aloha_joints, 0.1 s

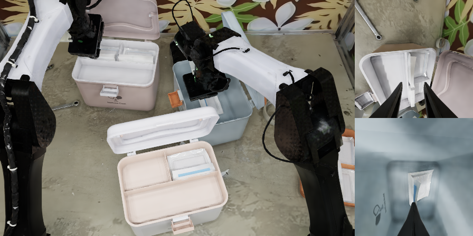R joints 30 128 111 -61 9 15, 428 -74 80, 24 -4 -97, 24 -97 10, 1. L joints -11 131 134 -71 -1 -94, 515 210 174, 35 -4 -93, 93 -12 36, 42. Camera -98 16 789, 54 -2 -84, -3 -100 0
[-0.189, 2.285, 2.336, -1.234, -0.011, -1.641, 0.44, 0.528, 2.241, 1.938, -1.062, 0.154, 0.262, 0.01]

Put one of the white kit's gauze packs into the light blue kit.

[-0.189, 2.285, 2.336, -1.234, -0.011, -1.641, 0.44, 0.518, 2.219, 1.913, -1.028, 0.146, 0.245, 0.00]
